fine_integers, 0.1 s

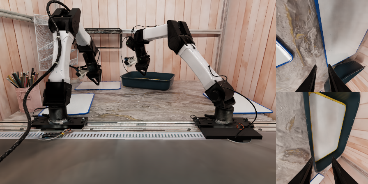R 478 -30 121, 53 -19 -82, 78 -26 57, 48. L 453 258 59, 34 -17 -93, 93 -9 35, 31. Camera -591 5 314, 96 1 -29, 1 -100 0
47838,-3029,12140,21196,15206,4605,4756,45296,25842,5922,20766,18439,1995,3105

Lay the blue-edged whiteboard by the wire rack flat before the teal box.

47835,-3020,12144,21200,15210,4608,4829,46659,28321,3809,20066,21360,2971,3006
